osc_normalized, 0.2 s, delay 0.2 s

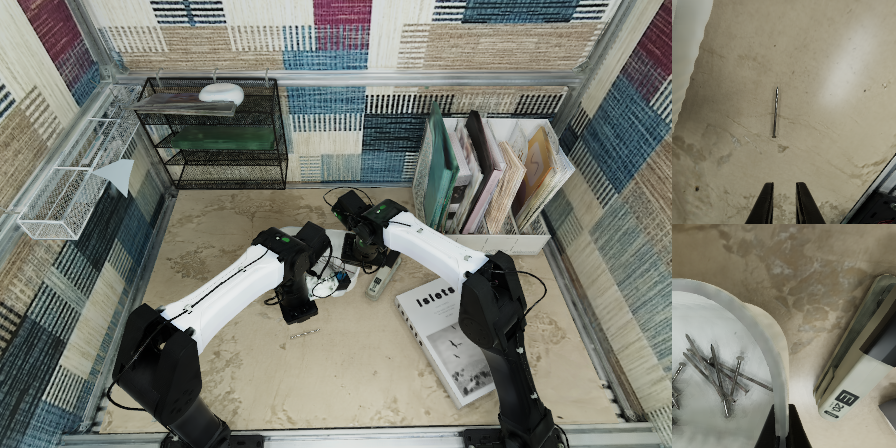R 395 -8 97, 25 8 -96, -18 -97 -13, 5. L 242 131 130, -1 -5 -100, -94 -34 2, 16. Camera -112 62 886, 62 -2 -78, -2 -100 0

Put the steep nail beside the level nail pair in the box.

[0.000, 0.000, 0.000, 0.000, 0.000, 0.000, 1.00, 0.009, 0.007, -0.101, -0.002, -0.010, -0.004, 0.62]
